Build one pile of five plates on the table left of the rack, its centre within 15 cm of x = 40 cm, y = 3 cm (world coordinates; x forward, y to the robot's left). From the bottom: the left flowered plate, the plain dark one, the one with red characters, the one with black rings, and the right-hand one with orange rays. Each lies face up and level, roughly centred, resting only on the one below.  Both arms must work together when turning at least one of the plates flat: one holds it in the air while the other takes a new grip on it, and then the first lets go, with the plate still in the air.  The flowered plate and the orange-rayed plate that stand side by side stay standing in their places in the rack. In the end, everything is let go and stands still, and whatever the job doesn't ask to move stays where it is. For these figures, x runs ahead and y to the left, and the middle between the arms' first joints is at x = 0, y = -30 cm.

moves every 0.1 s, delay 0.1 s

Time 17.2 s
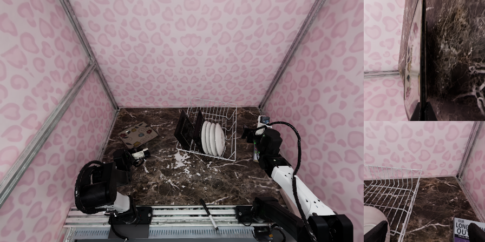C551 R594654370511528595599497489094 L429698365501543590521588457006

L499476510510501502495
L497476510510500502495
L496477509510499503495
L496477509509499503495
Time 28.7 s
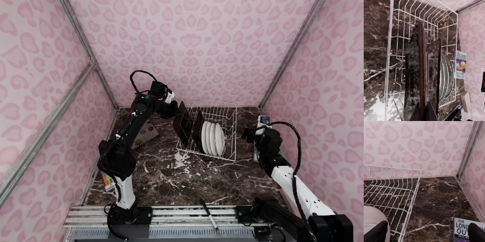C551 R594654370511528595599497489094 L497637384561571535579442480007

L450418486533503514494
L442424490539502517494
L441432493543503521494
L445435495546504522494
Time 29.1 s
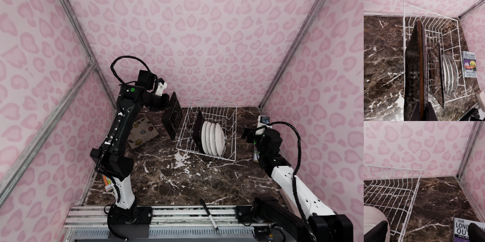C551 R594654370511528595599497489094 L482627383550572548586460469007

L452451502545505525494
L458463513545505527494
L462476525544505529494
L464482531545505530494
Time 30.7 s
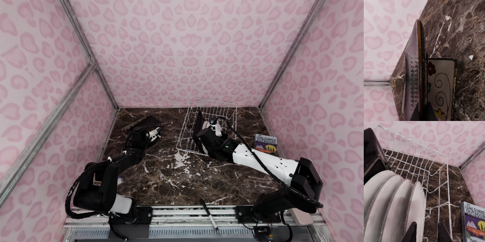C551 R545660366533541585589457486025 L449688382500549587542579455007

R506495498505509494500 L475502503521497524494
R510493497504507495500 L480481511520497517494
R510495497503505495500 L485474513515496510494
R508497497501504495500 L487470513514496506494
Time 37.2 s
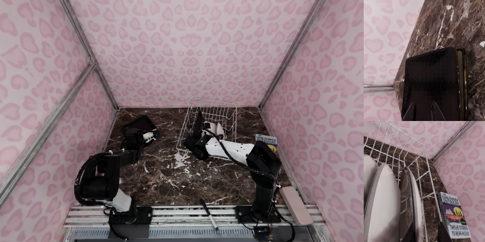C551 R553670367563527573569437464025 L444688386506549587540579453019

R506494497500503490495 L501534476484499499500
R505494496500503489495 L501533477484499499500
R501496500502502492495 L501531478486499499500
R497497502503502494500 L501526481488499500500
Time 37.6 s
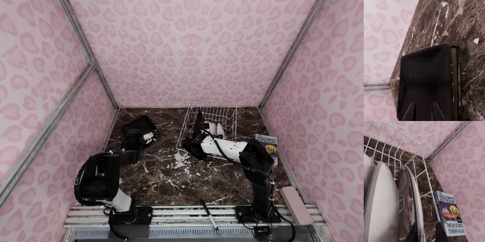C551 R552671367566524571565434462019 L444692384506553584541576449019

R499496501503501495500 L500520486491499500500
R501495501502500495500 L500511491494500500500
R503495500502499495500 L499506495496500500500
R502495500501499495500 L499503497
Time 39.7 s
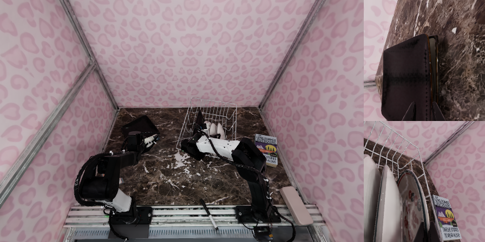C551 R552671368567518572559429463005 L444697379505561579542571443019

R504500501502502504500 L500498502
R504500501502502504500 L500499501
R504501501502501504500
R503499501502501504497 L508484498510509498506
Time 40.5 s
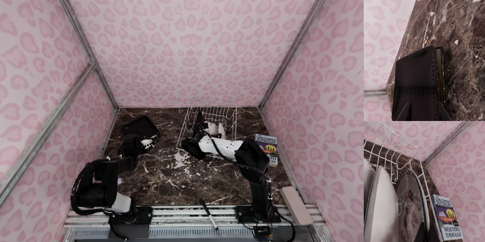C551 R553670369568521571562433460005 L446689373520545587538578451035

R496468503500499496497 L537462457521528493510
R498459499500498496497 L542457465520529493507
R501453496501497498497 L542458465519529493500
R507443490503497503497 L539460466517527494500
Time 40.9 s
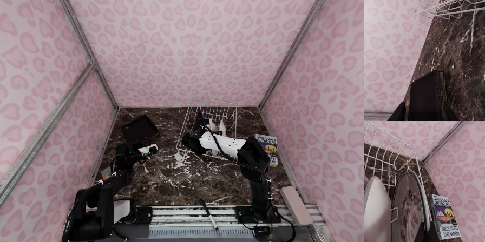C551 R554664370569522569563433459005 L455674363544521587532587462044

R513433486504497508497 L537463466516526495500
R515423483500495509497 L532470469512523496500
R515420482495492507497 L529476472509520496500
R509414485496490508497 L521489479504515496500
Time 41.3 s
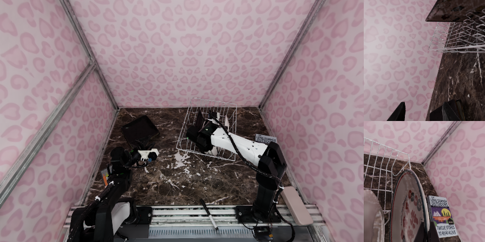C551 R558645365563531571573445459005 L464659356563503578527593474044

R506412488497488508497 L516496485500511497500
R500412488501487512497 L510504490497507497500
R497415487505486516497 L506506493496505498500
R486425486508485522497 L504507495496503498500
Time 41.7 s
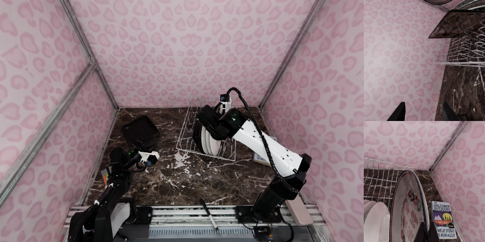C551 R558614363546539580588465467005 L467657353569500573526593475044

R477433486511484527497 L503507496496502498500
R457452489511483532497 L502507496496502498500
R442466494511483536497 L502507496496501498500
R428487502508483537497 L502507497496501499500
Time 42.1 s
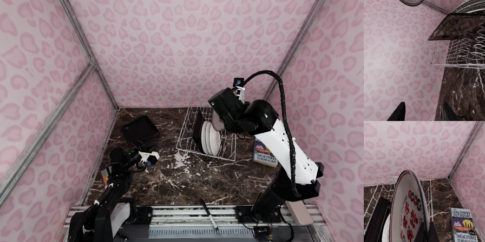C551 R551601359525541588597491477005 L468656353570500572527593475044

R418499510505483539497 L501507497497501499500
R415516518502484535497 L501508498497501499500
R414526523499485533497 L501508498497500500500
R416535528498486529497 L500505500
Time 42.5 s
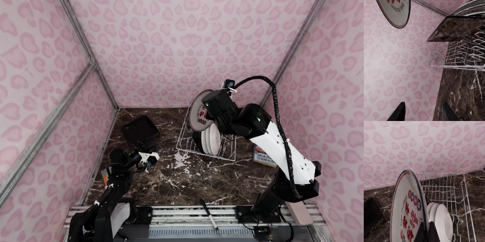C551 R532610362502548588598515490005 L468658352570500571527592473044

R420537531497487528497 L500503500
R429539532497489525497 L500502500
R438538534497491522497
R449532529498492519497
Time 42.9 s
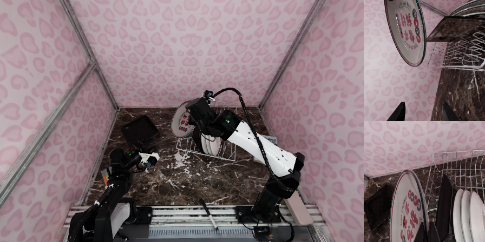C551 R516631370489558581597525495005 L468658352570501571527592472044

R456527524499493516497
R464511516501494514497
R469498512503495513497
R474486509505496513497
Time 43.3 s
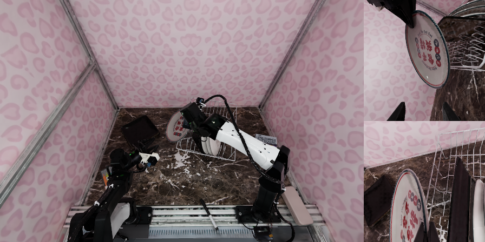C551 R511645374486564575596527495005 L468658351570501571527592471044

R477481508506497513497
R479481507506498512497
R480481507506498511497
R480482506506498510497
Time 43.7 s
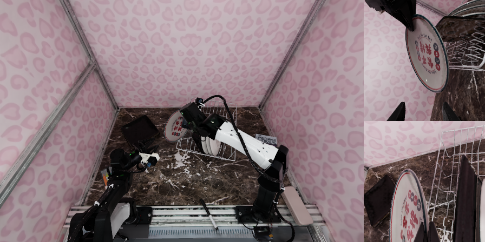C551 R510645375484564575596529496005 L468658351570501571527592472044

R481482506506498510497
R482482506506498509497
R486484506505498508497
R489486504504499507497
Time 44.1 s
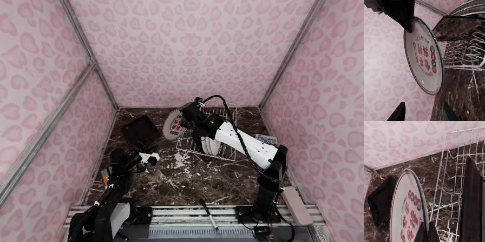C551 R507644376481561577594534497005 L468658352570501571527592472044

R492487503503499505497
R495489501502500503497
R497492500
R499497499
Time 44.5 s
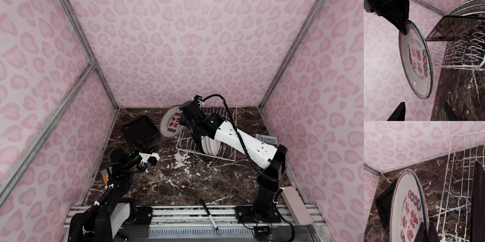C551 R505640377477558578592538498005 L468658352570501571527592472044

R500502499
R501503499
R501503499
R501503499
R501503499
R502503499
R502502500
R502502500
R502502500
R502502500 L502496507504499500500
R502502500 L504491514508497501500
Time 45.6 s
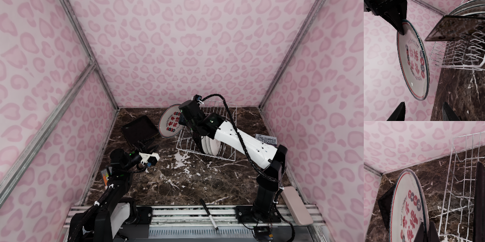C551 R505640377477558578592538499005 L468658352570501571527592472044

R502502500 L506497519506497501500
R502501500 L506501521504497501500
L508495521505497501500
L510489521506498500500
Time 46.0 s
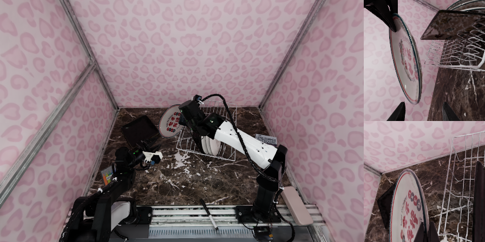C551 R505641377477558578593538499005 L472664356570505571526591468044

L512482522507498500500
L511481523508498500500
L513485522506499500496
L514488520504500500500
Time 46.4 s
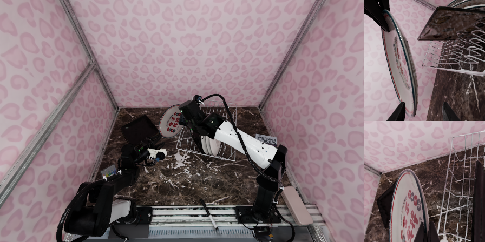C551 R505641377477558578593538499005 L477664361570505571525591469044

L509487516504500500487
L504485511506499500488
L500487509505498500493
L500488507505499500500
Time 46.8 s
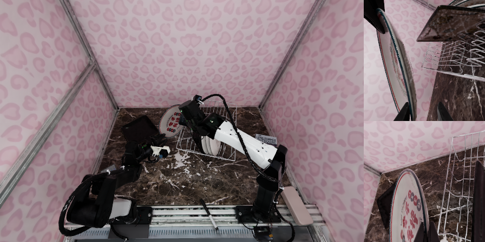C551 R505641377477558578593538498005 L479664363570506571525591468033

L500488507505499499500
L500488506505500499500
L500488505505500499468
L500490504504500500468
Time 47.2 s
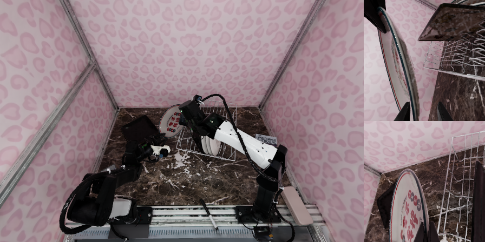C551 R505641377478558578593538498005 L479663364570504571525592470013

L500494502502500500488
L500496501
L500496501
L500497501
L500497501
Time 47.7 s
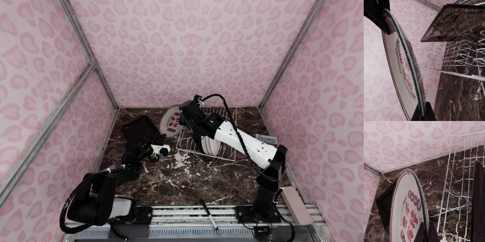C551 R505641377478559578593537498005 L479662364570503571525593472005

L500497501
L500497500
L500497500
L500497500
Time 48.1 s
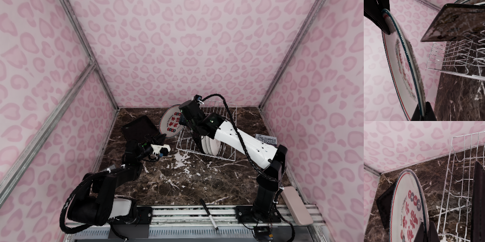C551 R506641377478558578593537498005 L479662364570503571525593472005

L500497500
L501497500
L501497500
L500498500
L500498500
L500498500
L500498500
L500498500
R499500499500500500525 L500498500
R499500499500500500525 L500498500
R500502499500499499517 L499498500
R502507496498499497500 L500496500
R503509496498498496500 L500496500503500500497
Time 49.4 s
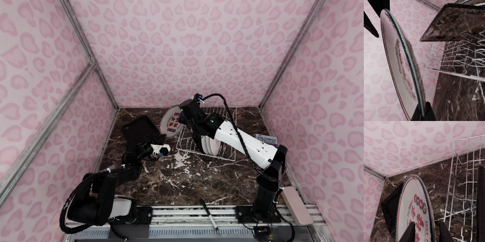C551 R505638378476555580591541498029 L479663364570504571526592469005

R503509495497498496500 L500496500503500501497
R504505491497499496500 L499496500503500501497
R506502486498499496500 L500496500503500500497
R510492475498499497500 L500496499503500500497
R515482466 L501496499503500500497
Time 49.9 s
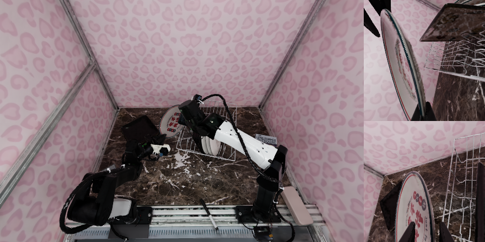C551 R504639375476557579592539499029 L479662364570504571526592470005

R533480457497499495500 L495510502498498504497
R549486452494498491500 L489524504493496508497
R567501462492500489505 L476536509489492512497
R575512473492501489505 L463543514486488515497
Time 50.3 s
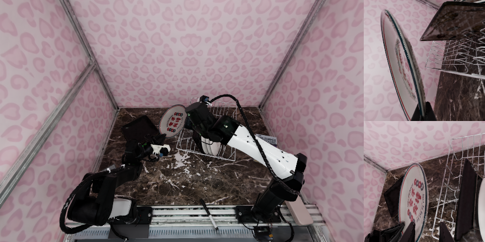C551 R515629361475558578592538502031 L478665365568507573522593470005

R578535488490503486506 L450544518485484517497
R578551500488504485500 L444543520485482519497
R575564506486504483500 L441542518485482520497
R572571508486503483500 L439543516484483520497
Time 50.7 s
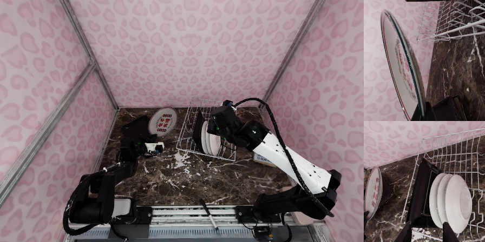C551 R543639360490566574596526490036 L460673373549524584513593465005

R569572506485503485500 L438543513483483520497
R567570505486504487500 L437541512483483520497
R555561501487503489500 L440537510484484519497
R544556497487502491500 L442533509485485518497
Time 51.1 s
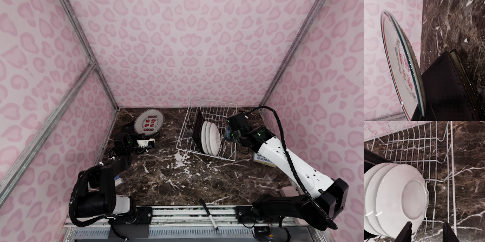C551 R569662361510578562597507476036 L440682379525542587502590457005

R526539496490500494500 L452528506487488515497
R514527497493499497500 L461525504488490512497
R505515499496498499500 L476520501490494508497
R502512499496498500500 L485517499492497504497
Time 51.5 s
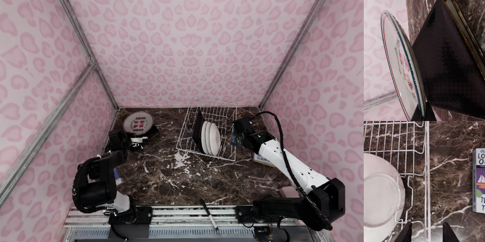C551 R576670360515581557597500475036 L426687383507551586495586449005

R501510498496498500500 L493513497494499502497
R500510498496499500500 L497511496495500500497
R500510497496499500500 L500509496495500499497
R501510497496499501500 L500509496495500498497
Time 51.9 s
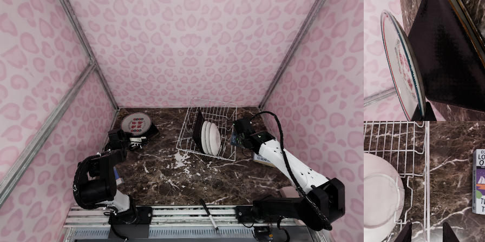C551 R576670360514581557597500476036 L424688383504552585493585448005

R501510498497499500500 L501508497495500498497
R501509498 L501508497496500498497
R499506499 L501508497496500498497
R499503500 L501507497497500498497
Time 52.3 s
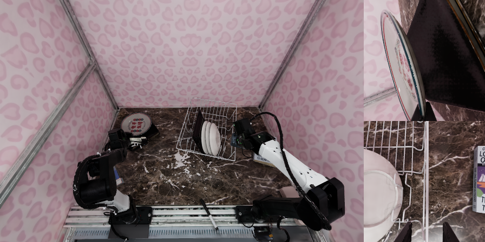C551 R576672359514582555597500476036 L424689383504554584493584446005

L501504498
hold
hold
hold
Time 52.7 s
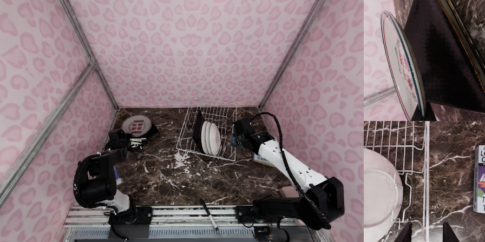C551 R576672360514582555597500476036 L424691382504556583494583444005

L501498501
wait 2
R501504500 L502503501
R501509500 L503508503
R501517500 L504517505500501500497
R500521501500500501500 L506523508500501501497
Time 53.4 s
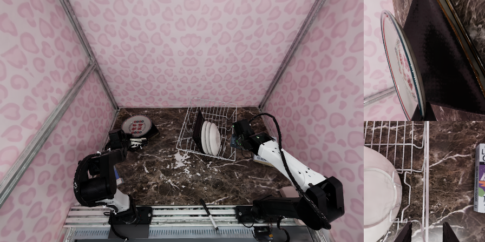C551 R576676359514583554597499477036 L424693382505557582495582443005

R500525502 L506523507
R499526504 L505520506
R499522505 L503512503503500502497
R498517506 L501508501503499502497
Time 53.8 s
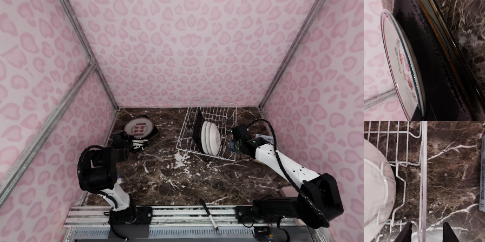C551 R577685358514584552597498477036 L425700385506559581495581442005

R498507507503500501500 L501505498
R499501506 L502506497
R499497505 L502507495500499502516
R500497503 L502508494499499501516
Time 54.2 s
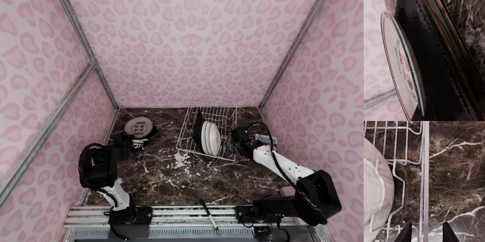C551 R576688359514583554597499477036 L424699387505555583494584445012

R501498502 L503510492498499501512
R501498502 L503515489496499500500
R501498501 L503516488495499500500
L502515489494499500500
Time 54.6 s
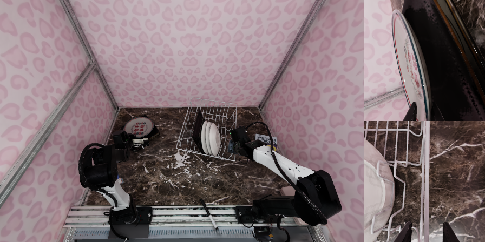C551 R576688359514583554597499477036 L425699386505554584494584446018

L500509490496499500500
L500504489496500500500
L499498483497500500500
L498490478
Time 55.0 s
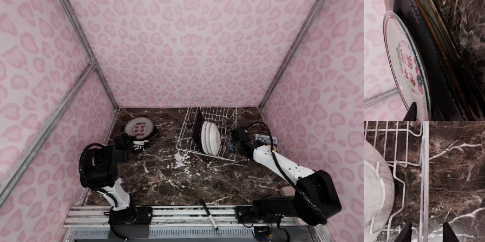C551 R576688359514583554597499477036 L425701384504556583494583444018

L501478473498500499500
L501472470497499497500
L514468470491495490500
L527469468484492483500
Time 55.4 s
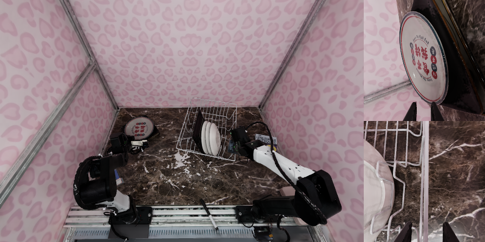C551 R576688359514583554597499477036 L425687378503551586496586449018

R499499501500500501490 L542483461469482473500
R499499501500500501490 L551492456457473465500
R499499501500500501485 L554492464458471466505
R499498501500500500490 L553488471463472470505
